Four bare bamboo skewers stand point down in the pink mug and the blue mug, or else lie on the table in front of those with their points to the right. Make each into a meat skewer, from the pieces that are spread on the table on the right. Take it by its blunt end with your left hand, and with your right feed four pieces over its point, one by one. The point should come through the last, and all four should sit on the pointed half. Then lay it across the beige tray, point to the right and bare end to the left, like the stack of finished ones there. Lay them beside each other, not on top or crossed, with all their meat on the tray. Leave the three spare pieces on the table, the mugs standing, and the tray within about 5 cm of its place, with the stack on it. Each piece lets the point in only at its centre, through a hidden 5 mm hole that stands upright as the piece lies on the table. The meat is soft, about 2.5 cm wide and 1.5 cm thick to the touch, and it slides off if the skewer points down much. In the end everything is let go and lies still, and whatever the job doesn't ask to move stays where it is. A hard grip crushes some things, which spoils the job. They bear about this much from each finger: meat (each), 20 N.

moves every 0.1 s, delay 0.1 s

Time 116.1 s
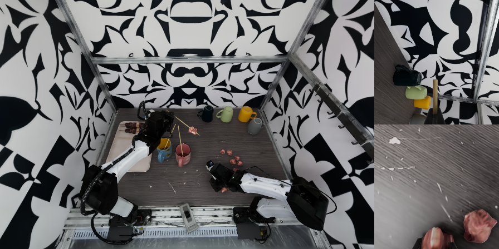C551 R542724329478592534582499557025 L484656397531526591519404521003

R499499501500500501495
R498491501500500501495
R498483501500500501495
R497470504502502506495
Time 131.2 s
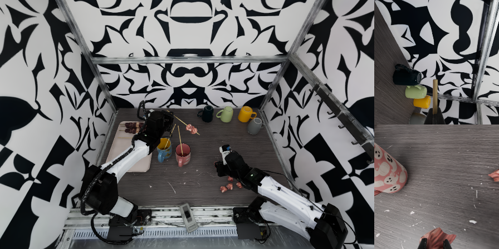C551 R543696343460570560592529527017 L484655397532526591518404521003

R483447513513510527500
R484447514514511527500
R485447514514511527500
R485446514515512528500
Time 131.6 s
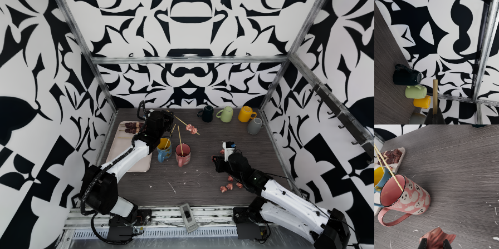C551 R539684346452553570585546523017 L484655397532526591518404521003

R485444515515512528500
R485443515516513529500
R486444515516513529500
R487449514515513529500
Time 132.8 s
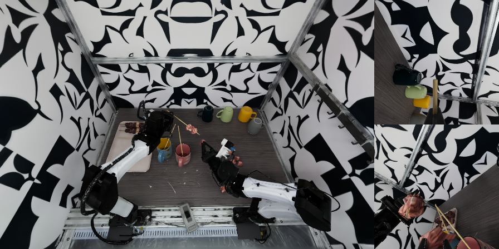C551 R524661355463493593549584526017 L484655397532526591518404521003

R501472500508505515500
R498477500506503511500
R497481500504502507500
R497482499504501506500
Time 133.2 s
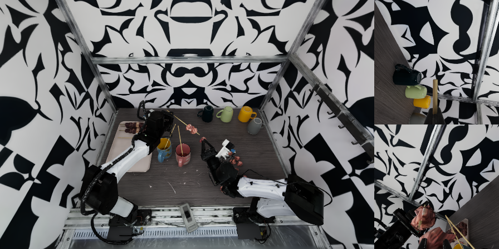C551 R524658355468487594543586527017 L484655397532526591518404521003

R498481499504500505500
R497481499503500505500
R497483499503500504500
R497483499503500504500
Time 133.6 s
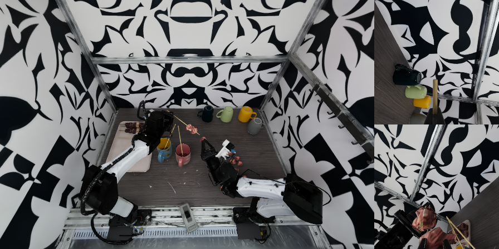C551 R524657355469486594541587527017 L484655397532526591518404521003

R497486499503499503500
R498492499
R499496499
R499498500
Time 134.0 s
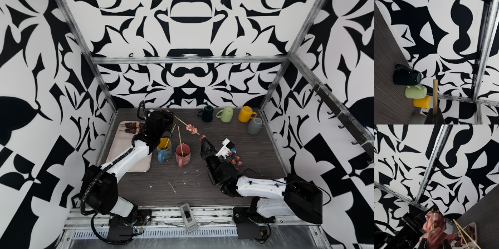C551 R524654355469482594539588529017 L484655397532526591518404521003

hold
hold
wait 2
L504500498
L508500496501501500498
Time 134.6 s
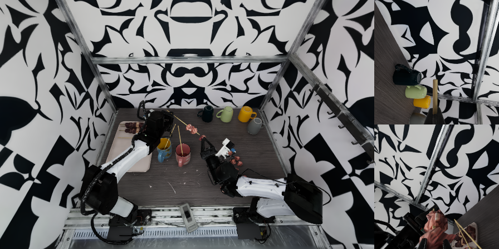C551 R523653355469482593539587530017 L484655397532526591518404521003

L512501494500503500498
L515501493500503500498
L519501491500504500498
L522500489500505500498
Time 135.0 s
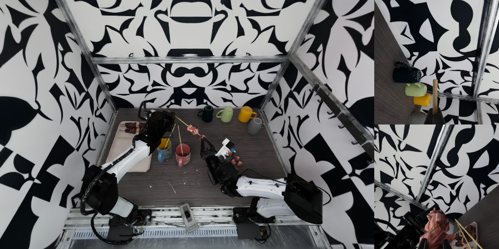C551 R523653355468482593538587530017 L487655396534526590519404521003

L523500488500505500498
L521500489501505500498
L519500490501505500498
L512501493
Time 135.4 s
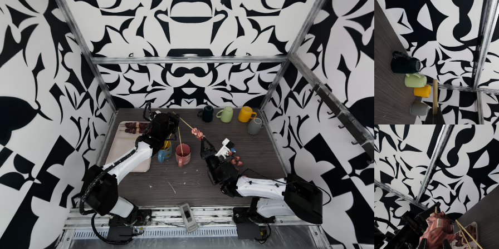C551 R523653355468482593538587530017 L493655393539526588520404520003

L511501494
L511501493500502501498
L512501493500503501498
L511501493
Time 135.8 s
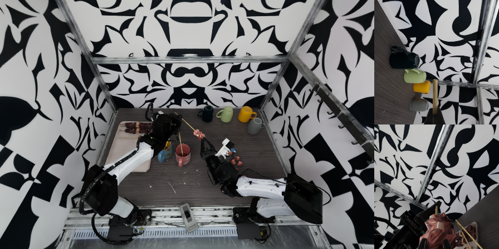C551 R523653355468482593538587530017 L496655391542526587520404519003

L510501493500502501498
L511501493500503500498
L509501494
L507501495
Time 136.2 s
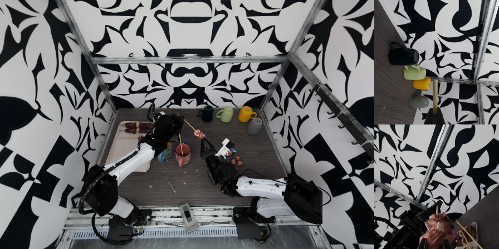C551 R523653355468482593538587530017 L499655390543526586521404519003

L505501496
L505501497
L504501497
L504501497
L503501497
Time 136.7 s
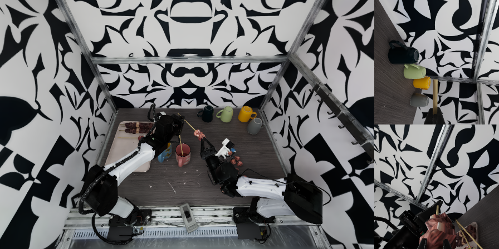C551 R523653355468482593538587530017 L500655389544526586521404518003

L502501498
hold
hold
hold
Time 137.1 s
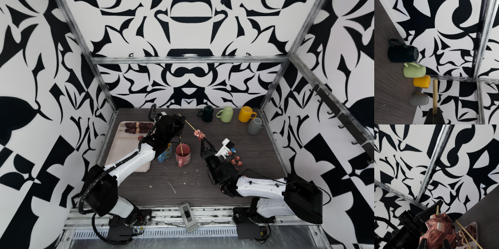C551 R523653355468482593538587530017 L500655389545526586521404518003

hold
R500500500499500500536
R500501500499500500536
R508498498500500500520
R517495496
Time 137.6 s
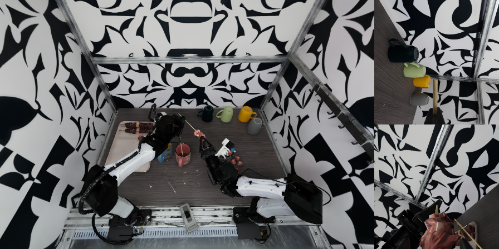C551 R523654355468483593539587530052 L500655389545526586521404518003

R530495492499500499500
R539504490496499496500
R532514492494498493500
R524534496489496486500
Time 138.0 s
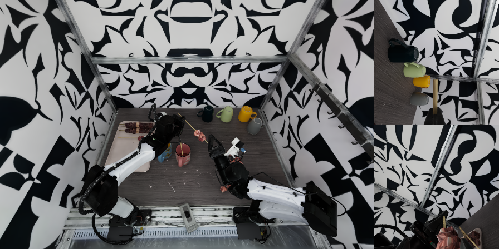C551 R534646353471478593535588532052 L500655389545526586521404518003

R516553500485494479500
R508556501485494480500
R504559507484493480500 L490503500500499501498
R501561513483492479500 L480506501
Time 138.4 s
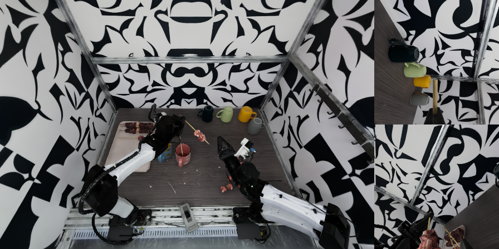C551 R542651353468488594545586526052 L500656389545526586521404518003

R502558514484493481500 L478506501499499501498
R501555514484492482500 L469503501499498501498
R498552515485491483500 L464501500499498501498
R499549517486491483500 L460505499498498501498
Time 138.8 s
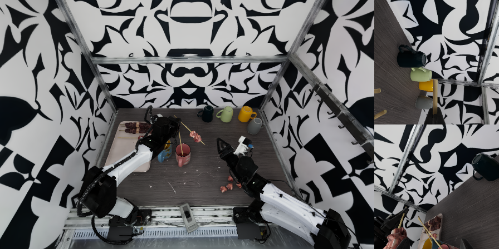C551 R545664358464507593557580516052 L493660389541529586522405521003

R500543517487492484500 L458508499497497502498
R500535516489491485500 L460512498495498503498
R500529517491492486500 L460515497493498504498
R499519512494493490500 L473512497494499503498
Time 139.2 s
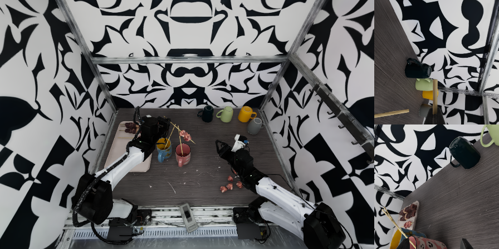C551 R548679365463529588570571506052 L477662390535531588521406525003

R500521510494493489500 L473514496493498504498
R503524510493493488500 L469516496492497504498
R507529514492494486500 L461519495490495505498
R504524509494495490500 L468515496492496504498
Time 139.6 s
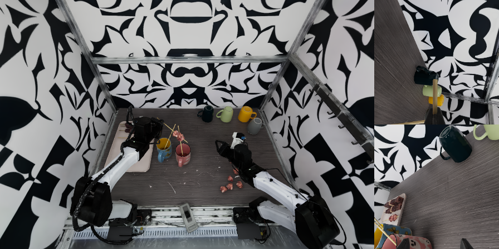C551 R550686369462541583577563504052 L466665391529537588522408531003

R504524507494495489500 L471516495491496504498
R505523507493494489500 L469518495489495505498
R509528510492495486500 L462520495487493505498
R506522507493496489500 L468514496490494504498
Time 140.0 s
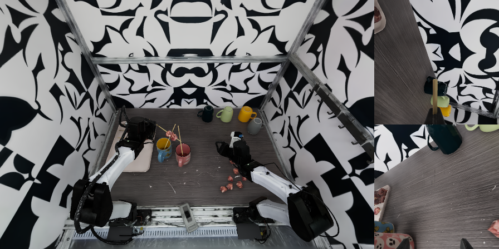C551 R551693371464550579583556503052 L457669391523544587523411539003

R505522504493495489500 L469512497490494505498
R506521503492495488500 L467511498489493505498
R509525505491495486500 L460512500488491506498
R507521503492496489500 L468511500490493505498
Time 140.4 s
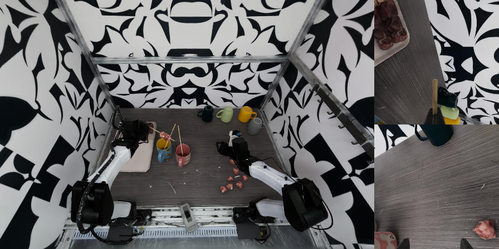C551 R554699373467560573589546502052 L445673390512553584523416549003

R507522501491496489500 L468516499488493505498
R507521500491495488500 L465520499487492506498
R508523502489495486500 L458520500486490506498
R507520500491496489500 L466516499489491505498
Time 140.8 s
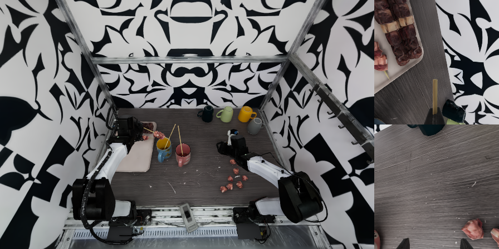C551 R555703374471568567593538502052 L437677391504559580522421557003

R508520498491497488500 L467516498488492505498
R510520497490497486500 L464517498487491506498
R511522499488497484500 L457520499486489506498
R509518499491498487500 L465517497488491505498
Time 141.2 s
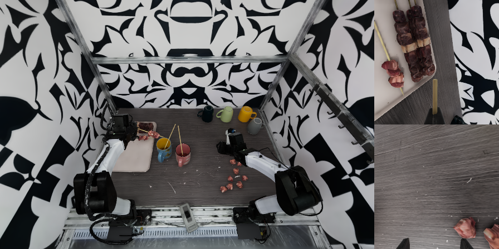C551 R556706375475575561596529504052 L426681391494566575520427565003

R509519496490497487500 L466519495487491505498
R510520494489497485500 L465520496487491506498
R510520496487497484500 L457522497486489506498
R508518495490497487500 L465519495488491505498
